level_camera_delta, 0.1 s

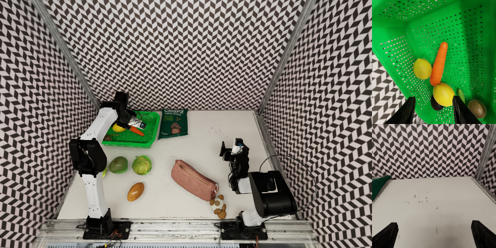R 238 765 488, 5 16 99, 100 2 -5, 93. L -327 743 624, 1 92 40, -37 38 -85, 49. Camera 890, -1 77 64, 100 1 0

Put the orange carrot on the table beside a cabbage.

R500500500 L497524500492506502499
